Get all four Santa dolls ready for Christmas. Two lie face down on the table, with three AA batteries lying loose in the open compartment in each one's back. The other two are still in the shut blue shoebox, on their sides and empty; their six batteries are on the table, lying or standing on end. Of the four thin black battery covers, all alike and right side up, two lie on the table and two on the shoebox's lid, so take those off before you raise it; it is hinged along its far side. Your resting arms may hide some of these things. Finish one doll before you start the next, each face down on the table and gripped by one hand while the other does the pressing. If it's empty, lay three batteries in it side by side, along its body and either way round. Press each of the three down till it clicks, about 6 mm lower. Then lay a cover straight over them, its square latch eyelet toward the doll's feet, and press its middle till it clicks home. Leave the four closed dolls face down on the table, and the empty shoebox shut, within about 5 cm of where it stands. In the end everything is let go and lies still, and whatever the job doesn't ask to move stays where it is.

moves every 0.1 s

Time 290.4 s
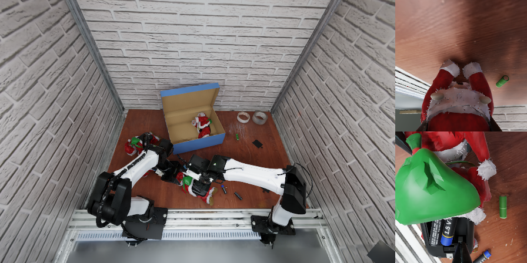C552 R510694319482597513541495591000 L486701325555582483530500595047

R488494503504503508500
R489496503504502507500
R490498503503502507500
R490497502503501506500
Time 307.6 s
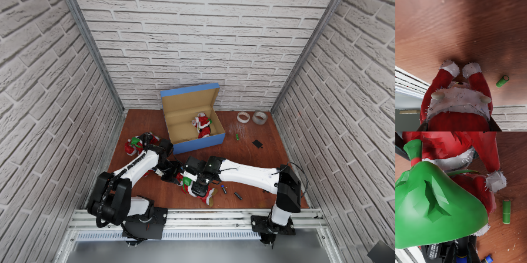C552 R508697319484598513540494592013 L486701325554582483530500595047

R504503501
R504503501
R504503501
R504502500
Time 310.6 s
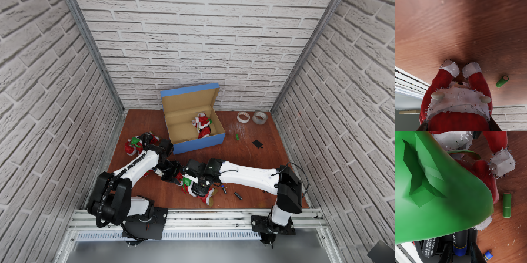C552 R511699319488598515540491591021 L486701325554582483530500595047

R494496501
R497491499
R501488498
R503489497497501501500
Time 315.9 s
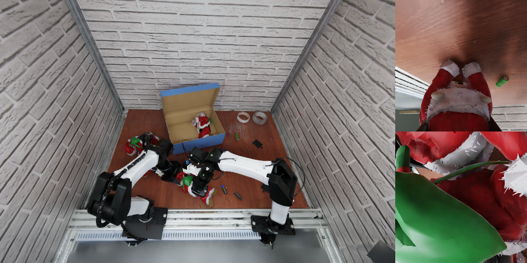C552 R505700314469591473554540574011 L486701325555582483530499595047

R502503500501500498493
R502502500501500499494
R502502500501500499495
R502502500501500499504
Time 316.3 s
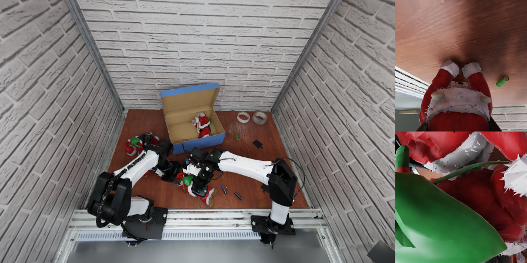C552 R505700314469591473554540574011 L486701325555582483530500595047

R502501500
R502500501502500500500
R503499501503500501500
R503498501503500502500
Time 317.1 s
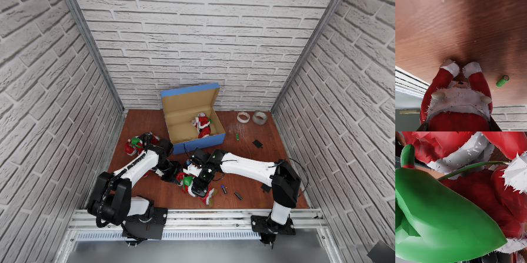C552 R506700313466591476553540575011 L486701325555582483530500595047

R502494502503500503500
R502493502503500503500
R502492502503500503500
R503491502504500503500
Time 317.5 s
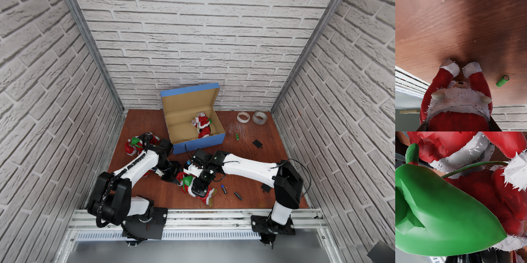C552 R506700313464590478552540576011 L486701325555582483530500595047

R503491502504500503500
R503490502504500503500
R503490502502500502500
R503490502
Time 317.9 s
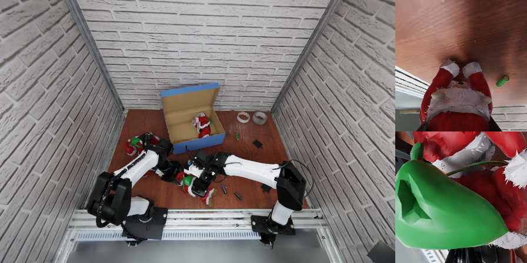C552 R506699313462590480551539577011 L486701325555582483530500595047

R503491502
R503490502
R503490502
R502491501
R502491500
R499494499500499502504
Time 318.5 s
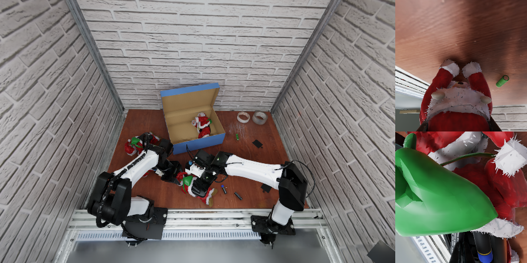C552 R508699314465592481552536577003 L486701325555582483530500595047

R496494499500499503500
R494494499500499504504
R500500500500500500504
R500500500
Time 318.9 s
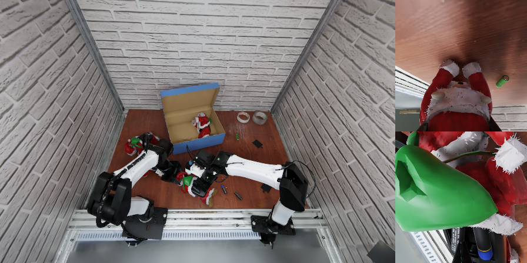C552 R508698314465592481552536577000 L486701325555582483530500595047

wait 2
R500497502500500500490
R501493503
R501492503499502501519
R500491503499503503519
R498492502497505506514
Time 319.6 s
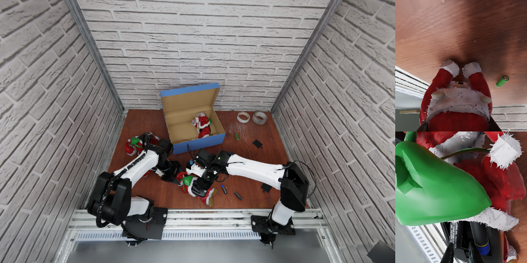C552 R509697314464592481552536577018 L486701325555582483530500595047

R497494500494506507500
R498498498493506507500
R497501498493506506500
R495502497495504505500
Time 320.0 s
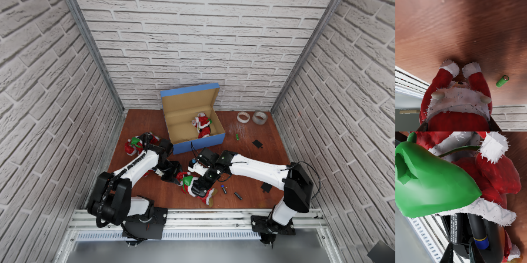C552 R510697314460589479554541573018 L486701325555582483530500595047

R493502496496502504500
R494501497497502503500
R495501497497501503500
R496501497497501502500
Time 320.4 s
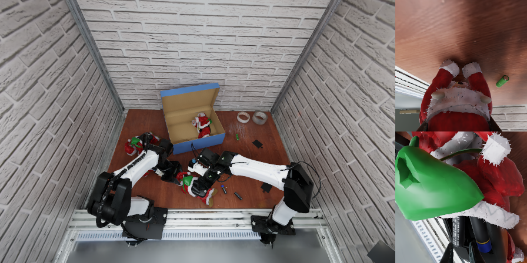C552 R509697314458588479554543572018 L486701325555582483530500595047

R497501497498501502500
R497501498
R497501498
R497500499
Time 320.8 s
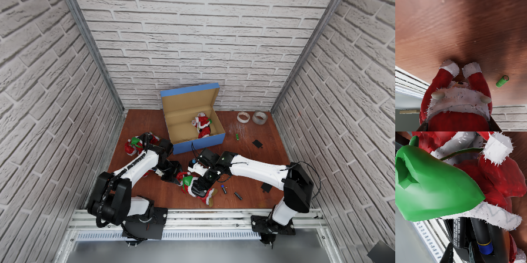C552 R508697313457588478554544571018 L486701325555582483530500595047

R498500499
hold
hold
hold
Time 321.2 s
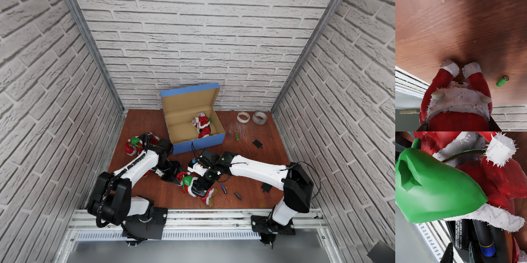C552 R508697313456587478554545571018 L486701325555582483530500595047

hold
R499502499
R498504499
R497506499
R497507499
R496508499
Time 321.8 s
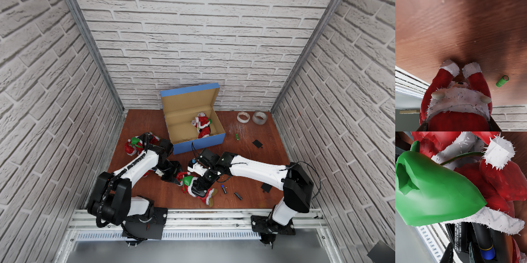C552 R508698313455587478554545570018 L486701325555582483530500595047

R496510498
R496510498
R496512498
R497511498
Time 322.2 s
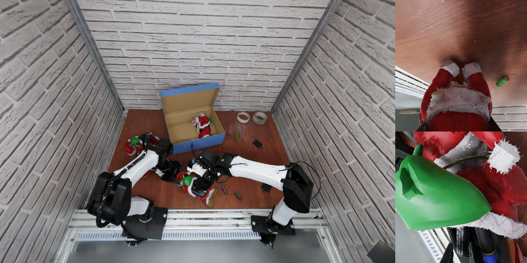C552 R506698313454586479554546571018 L486701325555582483530500595047

R498511498
R500511498499500497500
R500511498499500497500
R500511498499500497500
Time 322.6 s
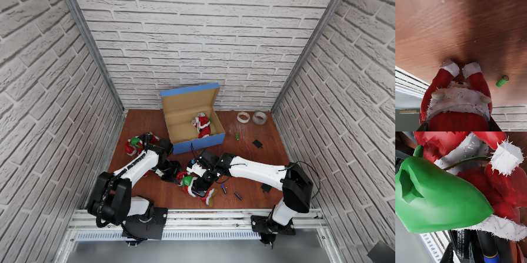C552 R506699313454586479554546570018 L486701325555582483530500595047

R500510499499499497500
R501506500499500498491
R501502501500500499491
R501499501501500500488
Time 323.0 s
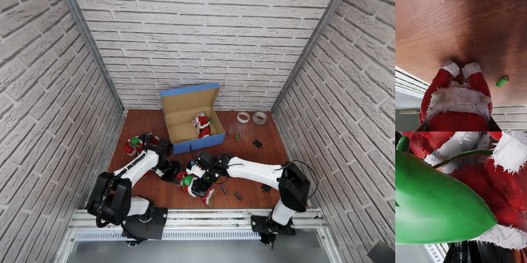C552 R506701312456587477555546570013 L486701325555582483530500595047

R501500502501500499489
R501500502501500499490
R501500501501500499494
R501500502501500499494
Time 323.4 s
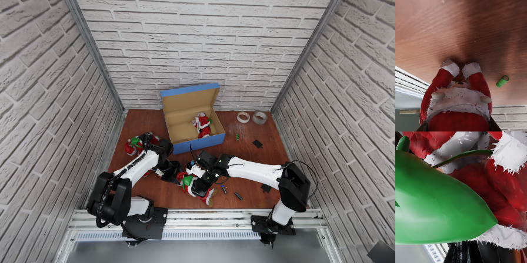C552 R506701312456587477555546570013 L486701325555582483530500595047

R502498502501500500494
R502496503
R502495503
R502493503
R501491502
R501490502
R502489502
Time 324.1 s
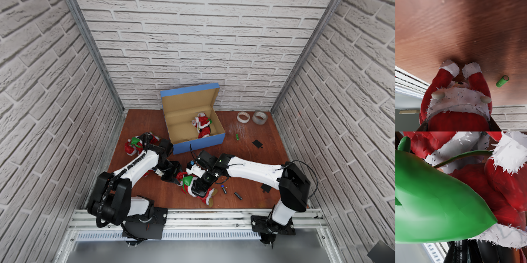C552 R506700312456587477555546570013 L486701325555582483530500595047

R502488502
R502489502
R502489502
R502490502
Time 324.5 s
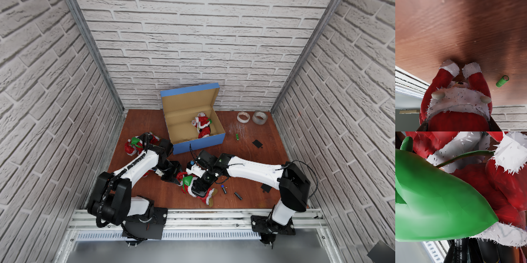C552 R506700312457587477554546571013 L486701325555582483530500595047

R502490502
R502490502
R502490502
R502490502
R501491502
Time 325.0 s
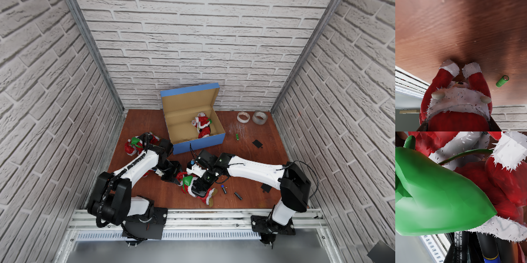C552 R507699312457588477555545570013 L486701325555582483530500595047

R500494502
R497496501
R495498501
R495498501
R495498501
R496499501
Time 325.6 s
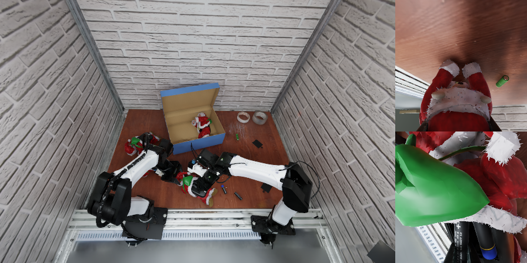C552 R508698313458588478555545570013 L486701325555582483530500595047

R496499500
R497499500
R498500499
hold
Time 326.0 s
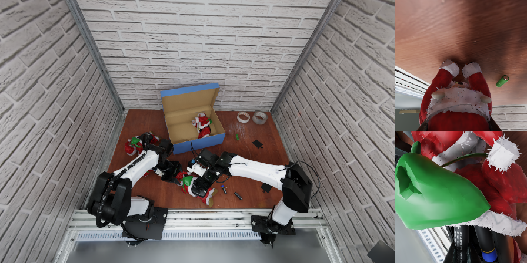C552 R507698313456587478555545571013 L486701325555582483530500595047

hold
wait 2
R500501497500499500490
R499501496502497500490
R499502497503496501490
